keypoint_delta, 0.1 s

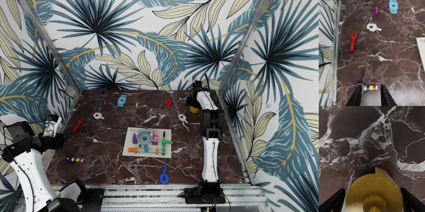R 263 854 670, 10 94 32, 95 -1 -30, 85. L -452 664 330, 6 77 64, 100 0 -9, 28. Camera 890, 1 79 62, 100 -1 0

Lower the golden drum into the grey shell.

R501509502509500501499498499 L500500500504500499495500500
